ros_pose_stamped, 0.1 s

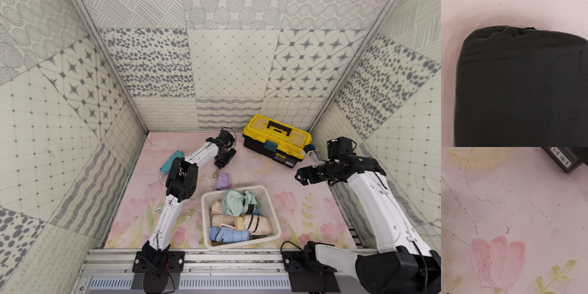R 288 -315 204, 39 11 -91, 26 -97 0, 88. L 506 23 18, 33 -25 -91, -58 -81 1, 52. Camera -44 59 800, 63 0 -77, 0 -100 1
right_pose: {position: {x: 0.2882, y: -0.3153, z: 0.2041}, orientation: {x: -0.969, y: -0.129, z: -0.207, w: 0.028}}
right_gripper: {position: 0.0879}
left_pose: {position: {x: 0.5063, y: 0.0226, z: 0.0183}, orientation: {x: 0.931, y: -0.297, z: 0.199, w: 0.068}}
left_gripper: {position: 0.0519}

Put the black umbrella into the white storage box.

right_pose: {position: {x: 0.2882, y: -0.3152, z: 0.2042}, orientation: {x: -0.969, y: -0.129, z: -0.207, w: 0.029}}
right_gripper: {position: 0.0889}
left_pose: {position: {x: 0.4689, y: 0.0244, z: 0.0894}, orientation: {x: 0.923, y: -0.332, z: 0.183, w: 0.068}}
left_gripper: {position: 0.0112}
